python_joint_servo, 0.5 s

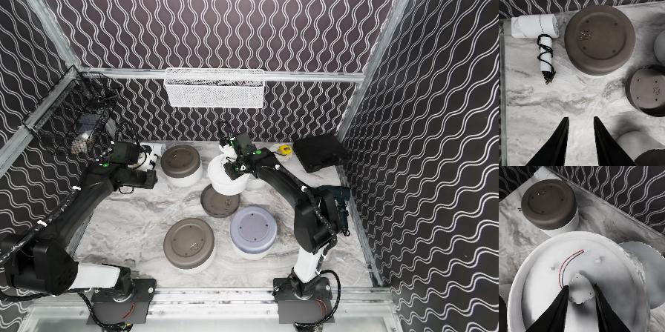R joints 31 100 87 -40 -6 -6, 389 -50 187, 46 40 -79, 64 -77 -2, 35. L joints -9 78 67 -47 0 -1, 340 251 183, 51 -7 -86, -13 -99 0, 34. Camera -153 -94 885, 62 -3 -78, -1 -100 3
right.servo_j([0.541, 1.745, 1.511, -0.690, -0.100, -0.106])
right.gripper.move(0.035)
left.servo_j([-0.163, 1.363, 1.167, -0.823, -0.004, -0.018])
left.gripper.move(0.034)

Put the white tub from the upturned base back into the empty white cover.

right.servo_j([0.259, 1.927, 1.765, -0.768, -0.244, -0.271])
right.gripper.move(0.022)
